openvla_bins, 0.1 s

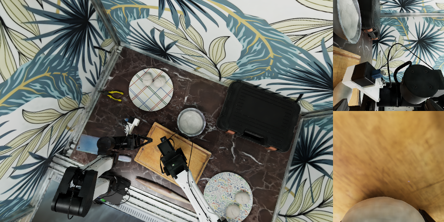R 33 240 845, 0 16 99, 89 -45 8, 65. L -80 135 746, 100 -6 2, 1 -16 -99, 86. Camera 909, 0 -15 -99

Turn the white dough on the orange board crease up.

129 127 121 139 118 125 151 128 128 128 128 128 128 242
